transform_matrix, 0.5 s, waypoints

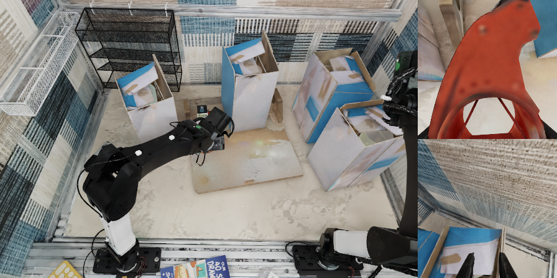R 255 -466 391, 37 -77 -52, -92 -37 -10, 26. L 364 64 112, 56 2 -83, 6 -100 2, 82. Camera -138 40 861, 56 1 -83, -1 -100 -2
right matrix: 0.117 -0.922 0.369 0.255 -0.515 -0.374 -0.772 -0.466 0.849 -0.100 -0.518 0.391; gripper: 0.026
left matrix: 0.824 0.060 0.563 0.364 0.061 -0.998 0.016 0.064 0.563 0.021 -0.826 0.112; gripper: 0.082

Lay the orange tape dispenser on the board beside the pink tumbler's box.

right matrix: 0.117 -0.922 0.369 0.256 -0.511 -0.374 -0.773 -0.466 0.851 -0.099 -0.515 0.392
left matrix: 0.819 0.065 0.571 0.423 0.053 -0.998 0.037 0.047 0.572 0.000 -0.820 0.088; gripper: 0.041
